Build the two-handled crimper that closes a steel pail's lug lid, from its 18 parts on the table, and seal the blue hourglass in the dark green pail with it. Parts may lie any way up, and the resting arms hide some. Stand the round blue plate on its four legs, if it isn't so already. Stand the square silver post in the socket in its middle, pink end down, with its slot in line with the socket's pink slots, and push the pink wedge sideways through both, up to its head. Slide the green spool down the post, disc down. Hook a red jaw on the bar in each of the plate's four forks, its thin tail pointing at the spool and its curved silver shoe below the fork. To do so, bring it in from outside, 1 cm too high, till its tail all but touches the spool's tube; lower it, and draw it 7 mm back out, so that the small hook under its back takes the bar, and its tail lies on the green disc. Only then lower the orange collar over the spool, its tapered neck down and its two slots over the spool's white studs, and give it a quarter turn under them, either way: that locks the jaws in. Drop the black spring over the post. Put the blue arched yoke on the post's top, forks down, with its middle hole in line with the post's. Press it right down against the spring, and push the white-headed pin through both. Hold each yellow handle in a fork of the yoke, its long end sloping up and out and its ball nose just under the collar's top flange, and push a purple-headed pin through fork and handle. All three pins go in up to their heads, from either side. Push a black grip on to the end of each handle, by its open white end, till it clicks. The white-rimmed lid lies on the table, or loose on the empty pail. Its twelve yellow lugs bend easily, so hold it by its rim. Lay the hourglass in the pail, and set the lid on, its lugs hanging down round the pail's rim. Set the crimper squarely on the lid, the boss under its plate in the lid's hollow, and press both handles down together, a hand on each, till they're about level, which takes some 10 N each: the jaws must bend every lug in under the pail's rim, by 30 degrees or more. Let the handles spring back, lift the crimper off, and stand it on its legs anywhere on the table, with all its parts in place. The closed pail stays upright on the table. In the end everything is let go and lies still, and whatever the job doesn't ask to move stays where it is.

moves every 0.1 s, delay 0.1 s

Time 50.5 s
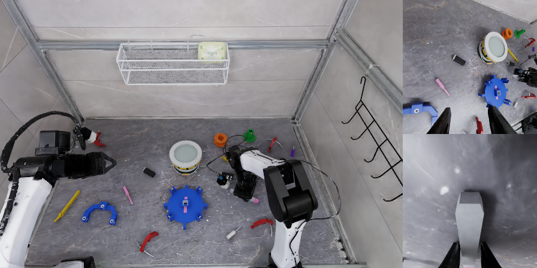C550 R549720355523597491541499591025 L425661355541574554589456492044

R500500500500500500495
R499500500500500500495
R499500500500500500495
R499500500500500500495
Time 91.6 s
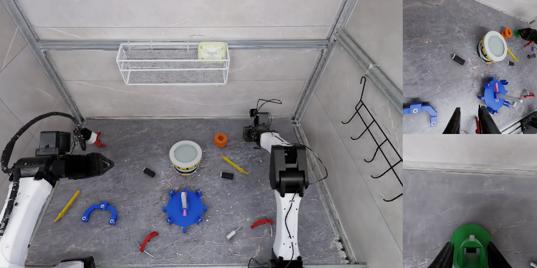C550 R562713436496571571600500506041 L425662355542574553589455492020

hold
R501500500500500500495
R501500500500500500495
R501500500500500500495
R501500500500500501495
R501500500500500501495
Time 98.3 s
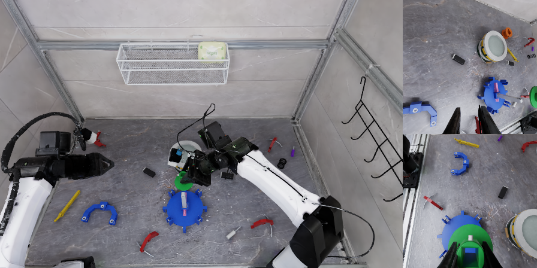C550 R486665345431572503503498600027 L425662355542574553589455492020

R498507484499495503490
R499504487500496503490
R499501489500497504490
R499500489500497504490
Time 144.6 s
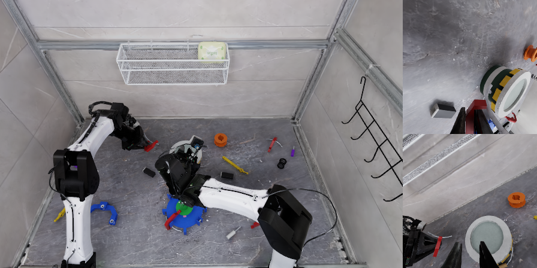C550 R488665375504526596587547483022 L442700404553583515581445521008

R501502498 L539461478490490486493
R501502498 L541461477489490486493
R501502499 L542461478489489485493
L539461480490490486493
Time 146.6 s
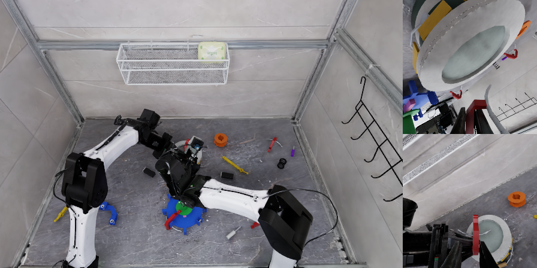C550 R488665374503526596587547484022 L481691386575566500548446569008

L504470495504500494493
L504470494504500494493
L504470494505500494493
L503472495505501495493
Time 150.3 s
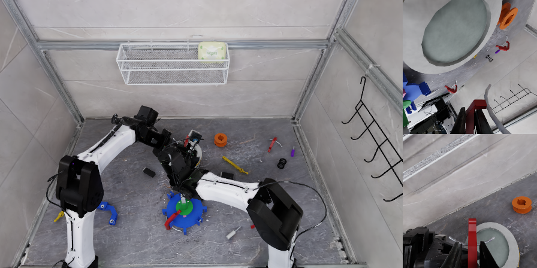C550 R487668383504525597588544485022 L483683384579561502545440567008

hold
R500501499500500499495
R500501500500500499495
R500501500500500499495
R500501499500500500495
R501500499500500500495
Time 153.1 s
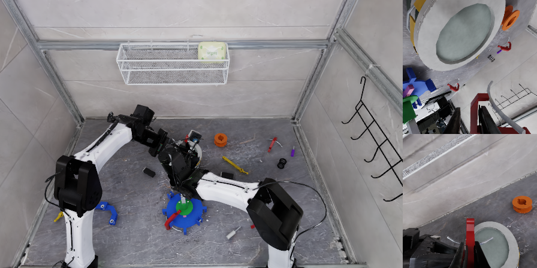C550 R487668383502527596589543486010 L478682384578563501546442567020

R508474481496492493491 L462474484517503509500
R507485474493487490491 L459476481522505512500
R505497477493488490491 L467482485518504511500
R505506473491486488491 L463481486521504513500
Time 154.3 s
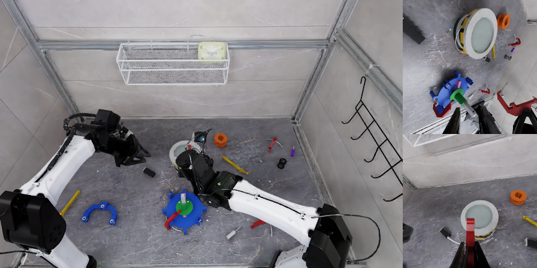C550 R493659363476546586596524514010 L451671368562576520569435532020

R506509471492485488491 L463482491522503514500
R506510468490484486491 L461482489524504515500
R505511474492487488491 L467487490519503513500
R507509471491485487491 L464483489522503514500
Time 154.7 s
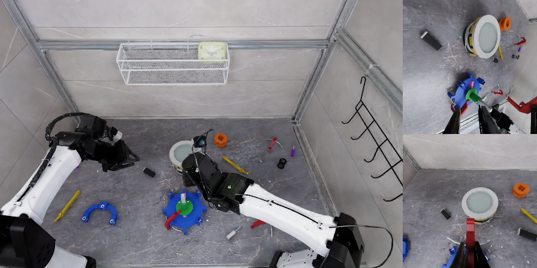C550 R495660355469555578595517526010 L442669363555578530577439518020

R508505469491483487491 L462482488524505515500
R506503475493486490491 L467488490520503513500
R506499472493485490491 L465483490522504514500
R505498470492483489490 L463483488524505515500
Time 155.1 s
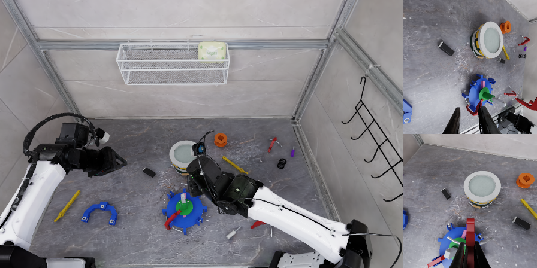C550 R498662347465565568592510538010 L434666358549577540583444505020

R504497475494486491490 L468486492520503513500
R506497472493485490491 L479487497515502510500
R508499468492483489490 L490489503510502507500
R509500463490480487490 L492494504507500505500
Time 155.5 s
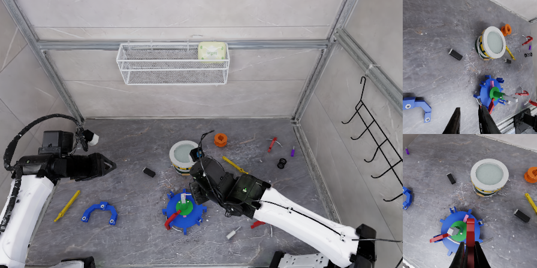C550 R499662340462572558587505550010 L427663354545575549587451495020

R510500460489479486490 L493494504506499504500
R511512461489479486490 L493494504506499504500
R511525462490480487490 L494494504505499503500
R510525472492485489490 L495494503504499502500
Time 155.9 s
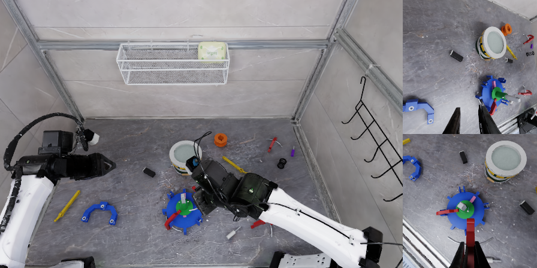C550 R501663330461581543576502565010 L426663355544575550588453493020

R507534482495490492491 L496495501503498501500
R503538491497495495490 L497497501
R501545495499497497490
R497528499
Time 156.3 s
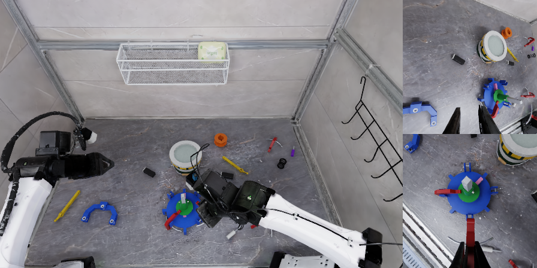C550 R505675324465588534570500571010 L425661355542574553589455492020

R493524502502498503490 L500502500
R491524504503498504490 L501502500
R494532503503498503490
R494525503502499502490
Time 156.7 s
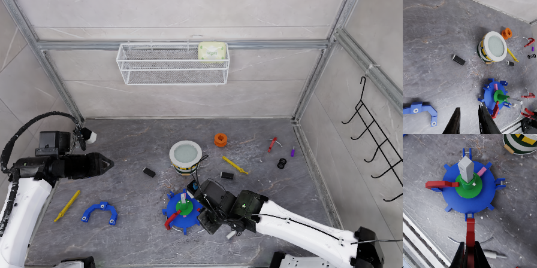C550 R505686323466588533569500572010 L425661355541574554589456492020

R493518504503499503490
R491514505503499503490
R493517504502499502490
R495515503
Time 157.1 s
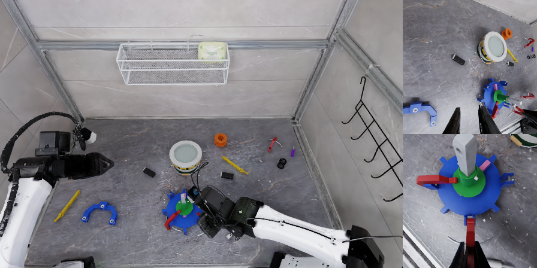C550 R505693323465587533569501572010 L425661355541574553589455493020

R493512504
R492510506
R492510506
R493510506
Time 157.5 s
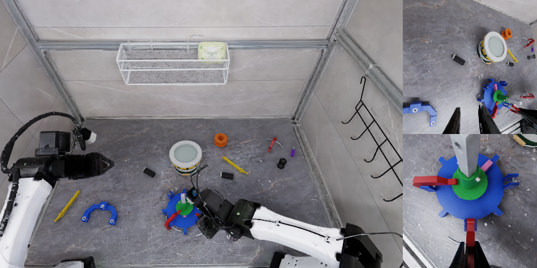C550 R503696324463587534569501572010 L425661355541574553589455493020

R494510506
R494510506
R496508505
R498507504
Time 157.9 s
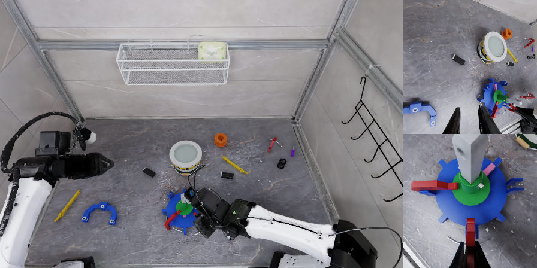C550 R501698325463586534568501573010 L425661355541574553589455493020

R499505503
R500506503
R501506502
R501506502
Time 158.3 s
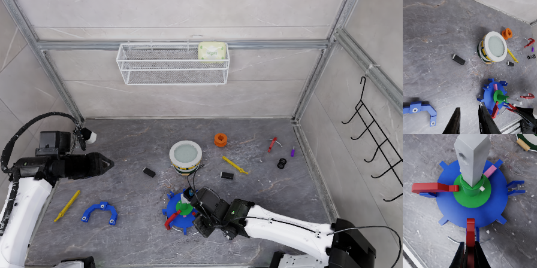C550 R500698326462586534568501573010 L425662355541574553589455493020

R501505501
R501503501
hold
hold
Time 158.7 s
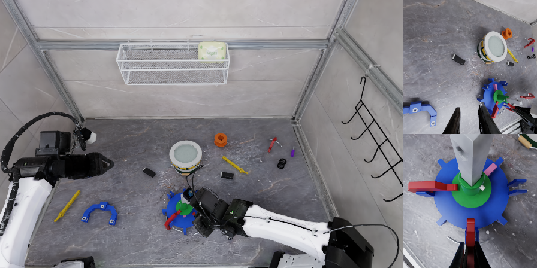C550 R501699326463587534568500573010 L425662355541574553589455493020

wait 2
R498500502500499500490
R497500504500498500490
R495500506
R495498505
R495495503
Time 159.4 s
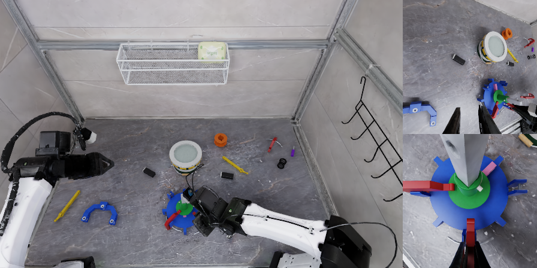C550 R501701327465588533568499574010 L425662355541574553589455493020

R495493503501498502490
R495493503501499502490
R495493502
R495493502
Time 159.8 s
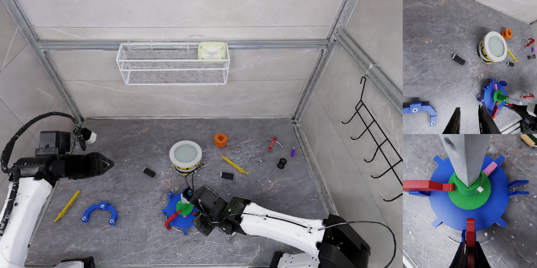C550 R501701327465588533567499574010 L425662355541574553589455493020

R495493502
R496494502
R497496501
R499498500
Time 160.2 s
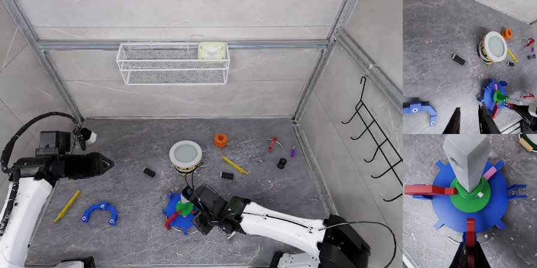C550 R500700328463587533567500574010 L425662355541574553589455493020

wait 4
R497500502
R494500505
R494501505
R494502505
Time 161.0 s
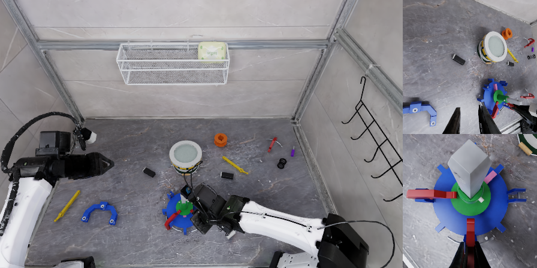C550 R498699328463587533567500575010 L425662355541574553589455493020

R494501505
R493500507
R494500506
R497501504
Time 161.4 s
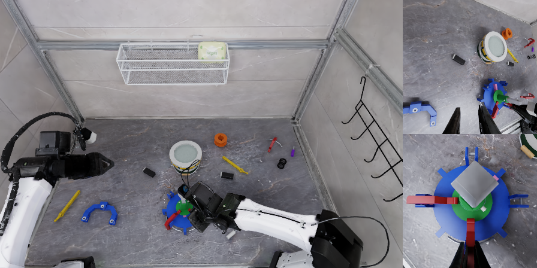C550 R496699330463587533566500575010 L425662355541574553589455493020

R500501503
R499503504
R497506505
R497505505
R498504503
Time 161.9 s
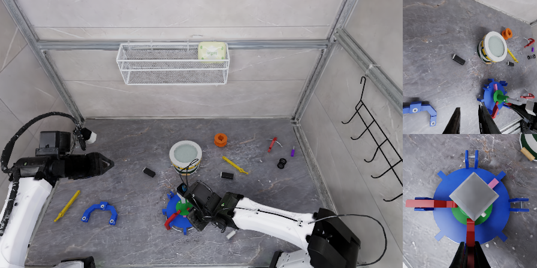C550 R496700330463587533566500575010 L425662355541574553589455493020

R499501502
R499500502
R499501502
R499500502
R499501502
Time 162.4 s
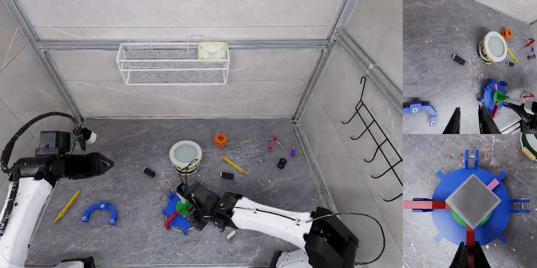C550 R495700331463587533566500575010 L425662355541574553589455493020

hold
hold
hold
hold
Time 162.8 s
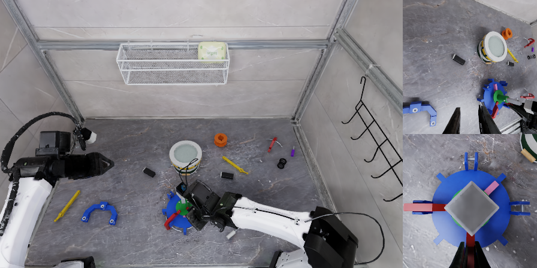C550 R495700331463587533567500575010 L425662355541574553589455493020

hold
R501504499501499500490
R501506499
R501509499502500501490
R502512498502500502490
R501510498
R501506497
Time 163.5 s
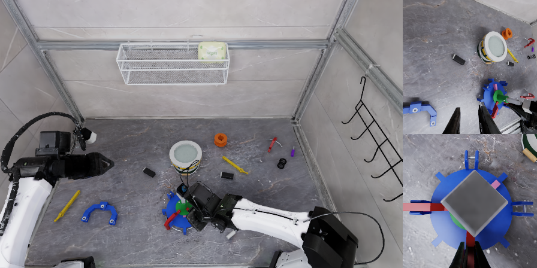C550 R495702331462586534566500575010 L425662355541574553589455493020

R500502498
R501503497
R501502497
R501502497
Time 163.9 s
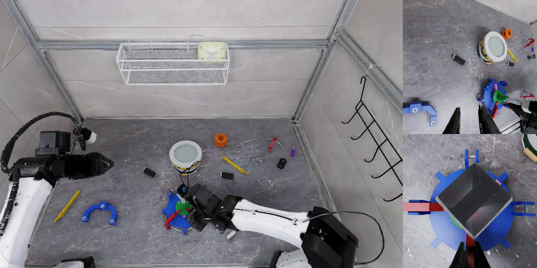C550 R495703331461585534566500575010 L425662355541574553589455493020

R501502498
R502501498
R502501499
R502501499
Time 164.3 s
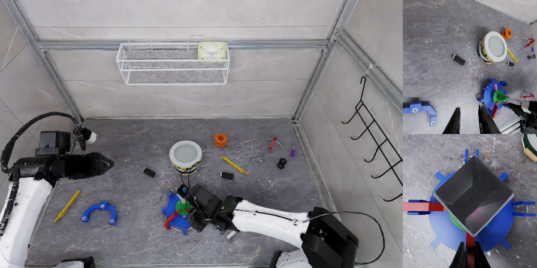C550 R495703331460585535566500575010 L425662355541574553589455493020

R502501499
R502501499
R502501499
R502501499
R501501499
R502501499
R503501497
R505501495
R506501494
R506501493
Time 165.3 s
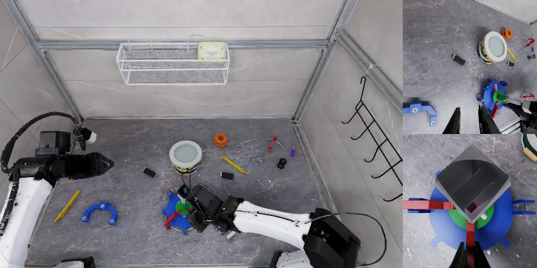C550 R495703331460585535566500575010 L425662355541574553589455493020

R504501495
R503501497
R502501498
R502501498
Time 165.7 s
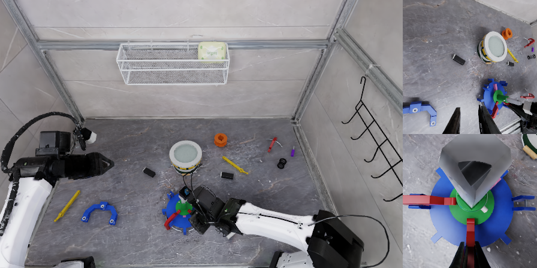C550 R496703330460585535566500575010 L425662355541574553589455493020

R502501498
R502501498
R502501498
R502501498
R502501498
R501501498
hold
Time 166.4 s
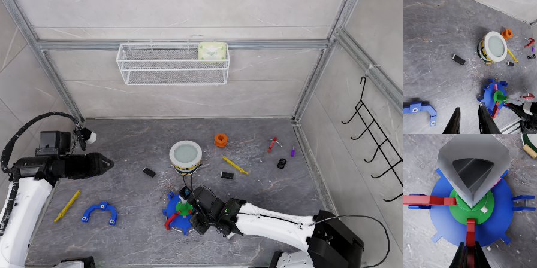C550 R496703330460585535566500575010 L425662355541574553589455493020

hold
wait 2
R501501499500499499514
R501501500500499499508
R500501500500499499506
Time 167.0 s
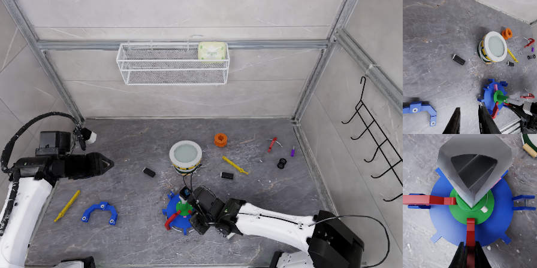C550 R497704329461585535566500575015 L425662355541574553589455493020

R497498502
R496497503
R496498503
R496498503
R502485498
R508472493
R515461489501501502500
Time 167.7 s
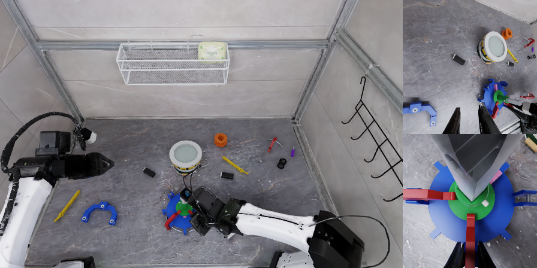C550 R498703328462586534566500575018 L425662355541574553589455493020

R518455489
R525471503500507500500
R532491517499512498500
R536505528499517497500
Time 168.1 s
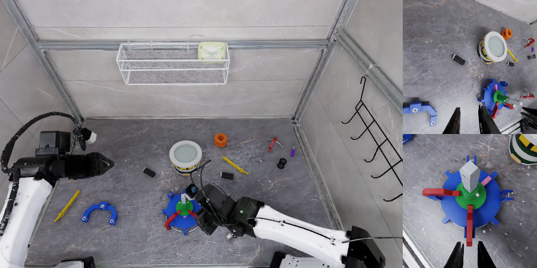C550 R503691327459583537567501574018 L425662355541574553589455493020

R528506522499513497500
R526507521500512498500
R528507525501513499500
R533508532501516499500
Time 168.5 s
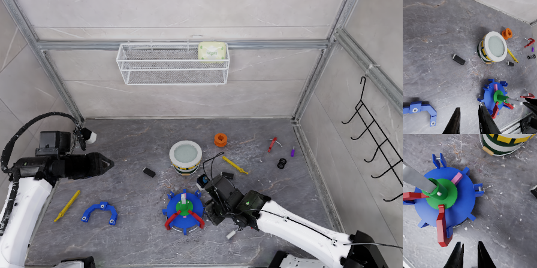C550 R511692335467585542578500563018 L425662355541574553589455493020

R524504525502512500500
R521503526502511501500
R523506529502512501500
R529508535502515500500
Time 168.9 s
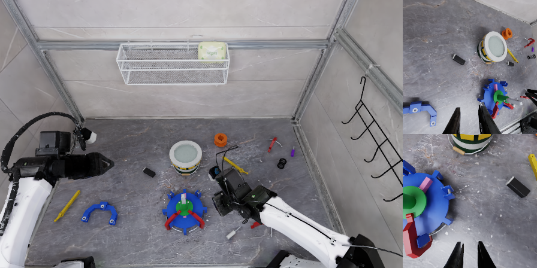C550 R520693343473584547586499551018 L425662355541574553589455493020

R521507526502511500500
R520506526502511501500
R523505530503513501500
R529506536503516501500
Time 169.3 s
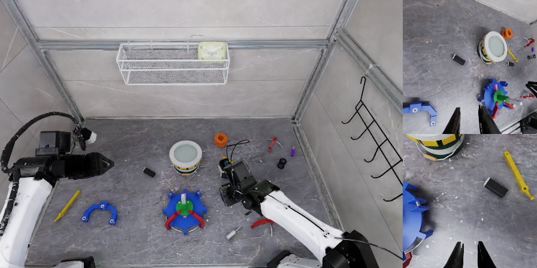C550 R528695351480584551592499538018 L425662355541574553589455493020

R521504528503512501500
R521501530504512501500
R523499534505514501500
R529500540505517501500
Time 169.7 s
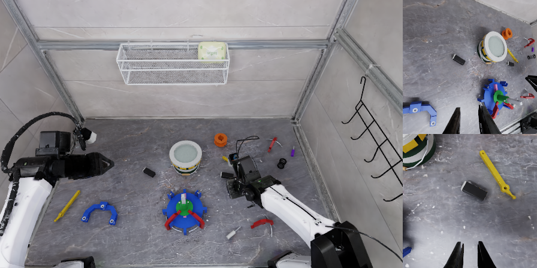C550 R536699359487584552596498526018 L425662355541574553589455493020

R522496534505514501500
R522494535506514502504
R524494537506515502500
R530496542506518501500
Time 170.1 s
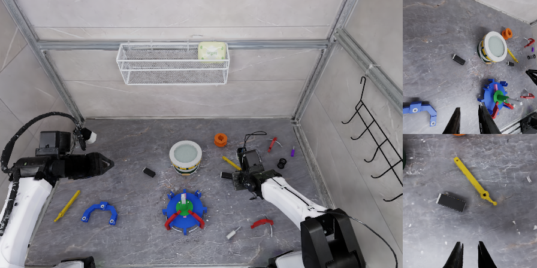C550 R543701367495584554599498513020 L425662355541574553589455493020

R524496534505515501500
R524496534505515501500
R527496536505516501500
R533498541505519501500
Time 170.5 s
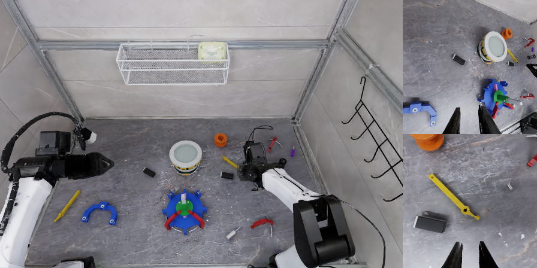C550 R550702376502583556600498499021 L425662355541574553589455493020

R526498532505515501500
R526498531505515501500
R528499533505516501500
R534500540505519500500
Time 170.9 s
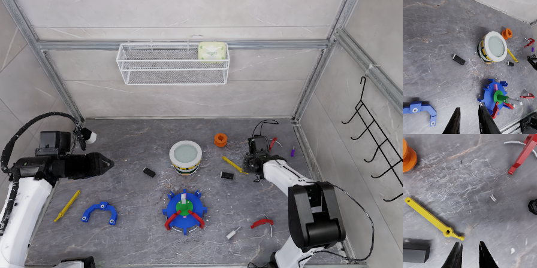C550 R558703385510582556599498486021 L425662355541574553589455493020

R528499532505516500500
R528499531505516500500
R530499532504517500500
R534501536504519500500
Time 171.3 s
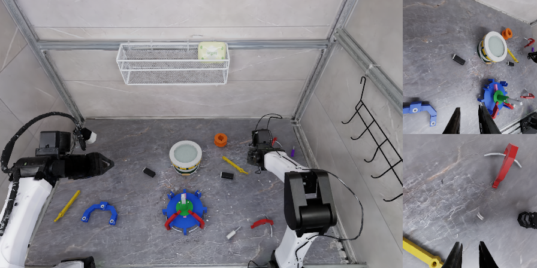C550 R565704394518581556596498472021 L425662355541574553589455493020

R530502528503516500500
R527504520502515500500
R523503517501513500500
R523503517501512500500
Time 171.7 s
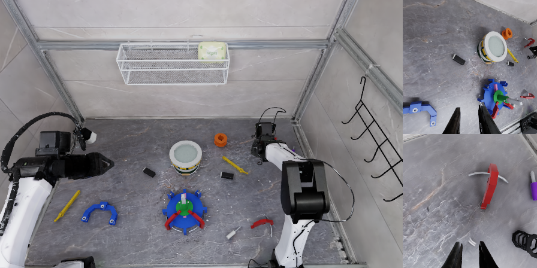C550 R572705403525579556591500459021 L425662355541574553589455493020

R522504514501511500500
R519505510500510500500
R517505508500509500500
R515504508500509499500
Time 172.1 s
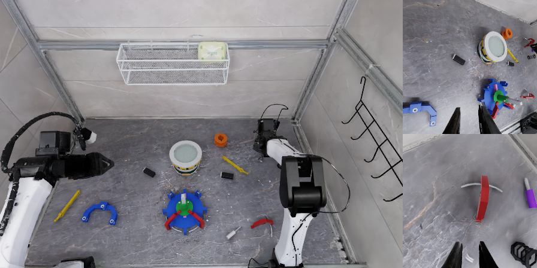C550 R576705408528579555588501453021 L425662355541574553589455493020

R515504507500508499500
R515504507499508499500
R516504507499508500500
R514504505499507500500
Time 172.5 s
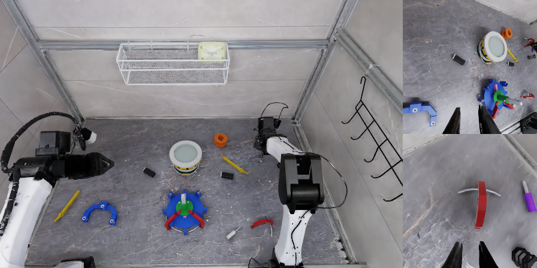C550 R578706410531579554586501449021 L425662355541574553589455493020

R512504502499506499500
R509504500499505499500
R509504500499504499500
R508504501500504499500
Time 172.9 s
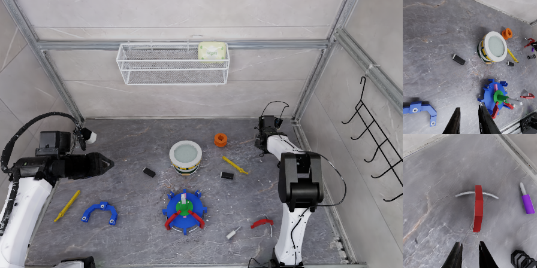C550 R579706411532579553585501447021 L425662355541574553589455493020

R508504501500504499500
R507503501500503500500
R506501501
R503499501
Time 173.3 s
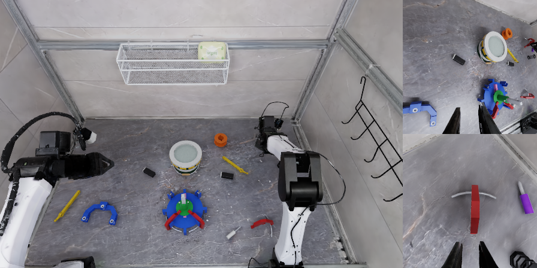C550 R581707411534579552584500445021 L425662355541574553589455493020

hold
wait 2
R502506504
R505511507
R507514509
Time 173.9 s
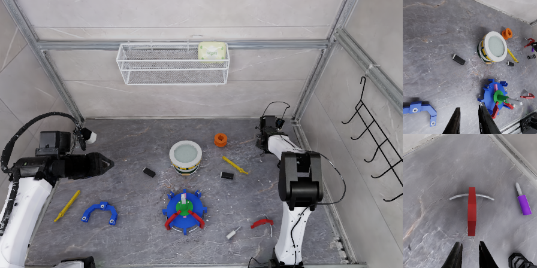C550 R582707411534579551583500444021 L425662355541574553589455493020

R507512509
R505507509501499500500
R503503511
R502502511
